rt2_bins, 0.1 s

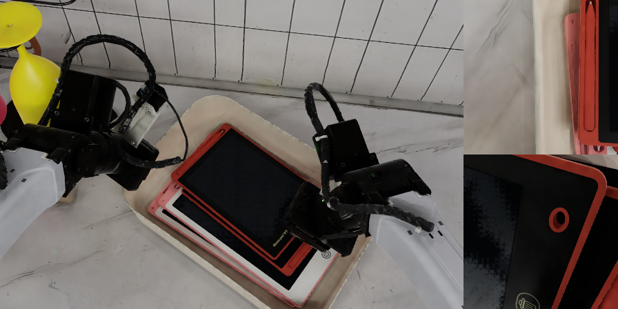R 462 -50 36, 10 33 -94, -31 -88 -35, 10. L 541 205 76, 49 -28 -82, -49 -87 1, 3. Camera 160 24 766, 50 6 -86, 13 -99 1

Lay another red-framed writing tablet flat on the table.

0 128 128 128 128 128 128 229 128 128 128 128 128 128 255
